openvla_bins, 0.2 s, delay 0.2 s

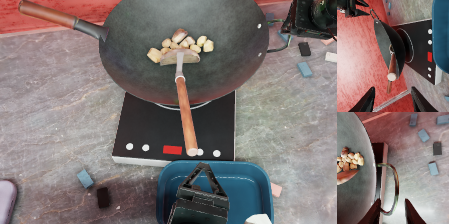R 267 -176 665, -19 6 98, 97 13 18, 32. L 47 107 474, 17 -60 78, -16 76 63, 49. Camera 725, -8 -49 -87

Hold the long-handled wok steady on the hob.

129 127 122 128 128 128 93 128 128 128 128 128 128 141
